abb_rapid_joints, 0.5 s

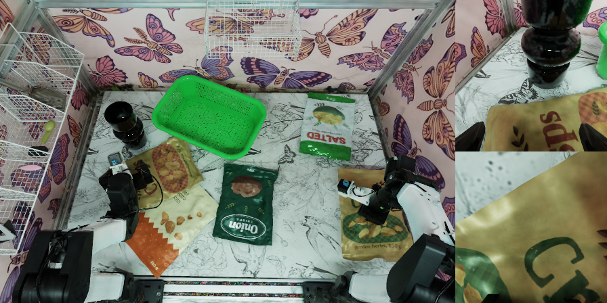R joints -22 89 57 -58 2 -79, 233 -408 67, -1 -2 -100, 83 -56 1, 44. L joints -1 89 19 44 -20 -6, 367 355 84, 85 32 -41, 34 -94 -3, 93. Camera 19 14 897, 45 1 -89, 1 -100 0
T_ROB_R: MoveAbsJ [-22.5,89.0,56.7,-57.7,2.0,-78.6], vmax, fine, tool0;
T_ROB_R: g_MoveTo 43.7;
T_ROB_L: MoveAbsJ [-1.4,88.7,19.3,44.0,-20.2,-6.2], vmax, fine, tool0;
T_ROB_L: g_MoveTo 93.5;

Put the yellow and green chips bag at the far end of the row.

T_ROB_R: MoveAbsJ [-22.7,93.3,50.4,-47.5,0.9,-86.2], vmax, fine, tool0;
T_ROB_R: g_MoveTo 41.5;
